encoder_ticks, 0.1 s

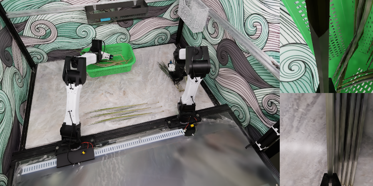R joints -13 92 53 -49 -1 -18, 264 -357 40, 5 1 -100, 10 -100 0, 6. L joints -22 135 104 -1 -25 99, 618 120 117, 88 8 -48, -47 35 -81, 3. Camera -509 94 929, 63 -17 -75, -26 -97 0
1904,3097,2655,1494,2036,1848,6,1797,3587,3235,2036,1769,3171,3

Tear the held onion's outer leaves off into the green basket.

1901,3110,2624,1509,2040,1845,3,1805,3599,3228,2047,1761,3180,2
